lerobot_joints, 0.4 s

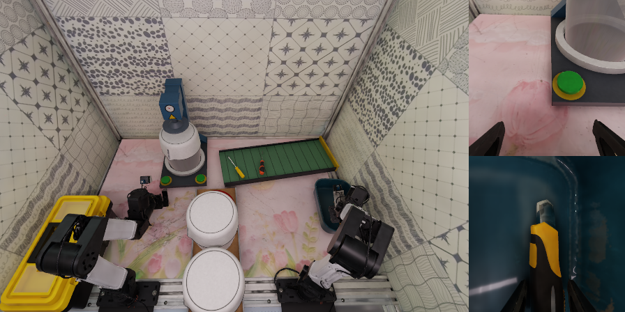R joints -37 91 40 -9 3 -38, 271 -520 24, 36 -35 -86, -6 -93 36, 44. L joints -7 89 21 40 -10 -4, 370 288 57, 87 6 -49, 7 -100 0, 92. Camera -110 -44 889, 63 -2 -77, -2 -100 1
{"right_j1.pos": -36.8, "right_j2.pos": 90.5, "right_j3.pos": 40.5, "right_j4.pos": -9.4, "right_j5.pos": 3.4, "right_j6.pos": -38.5, "right_grip.pos": 48, "left_j1.pos": -7.0, "left_j2.pos": 89.4, "left_j3.pos": 20.7, "left_j4.pos": 39.8, "left_j5.pos": -10.3, "left_j6.pos": -4.2, "left_grip.pos": 100}

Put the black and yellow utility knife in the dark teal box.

{"right_j1.pos": -36.8, "right_j2.pos": 83.9, "right_j3.pos": 42.1, "right_j4.pos": -18.2, "right_j5.pos": 1.3, "right_j6.pos": -35.7, "right_grip.pos": 48, "left_j1.pos": -7.0, "left_j2.pos": 89.4, "left_j3.pos": 20.7, "left_j4.pos": 39.8, "left_j5.pos": -10.3, "left_j6.pos": -4.2, "left_grip.pos": 100}
